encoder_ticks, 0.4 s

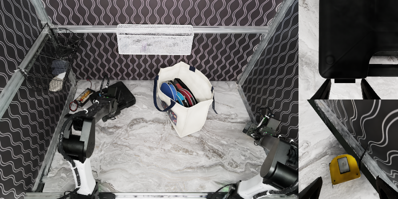R joints -32 89 40 3 4 3, 326 -520 57, 55 -41 -73, -60 -80 1, 88. L joints -10 110 75 -36 -18 -41, 427 284 60, 36 25 -90, 57 -82 0, 50. Camera -119 61 888, 62 -1 -78, 0 -100 1
1682,3064,2504,2082,2088,2087,88,1932,3298,2905,1638,1844,1580,50

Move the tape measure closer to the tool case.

1638,3095,2620,1867,1962,1917,88,1929,3295,2899,1654,1828,1582,22
